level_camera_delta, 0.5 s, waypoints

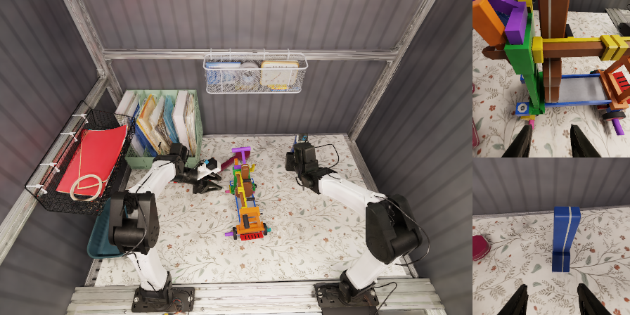R 247 726 589, 6 53 85, 100 0 -7, 48. L -71 733 463, 86 51 7, 8 0 -100, 37. Camera 894, 0 78 63, 100 0 0

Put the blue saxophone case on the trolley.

R510506531506501501499 L500501500499500500501
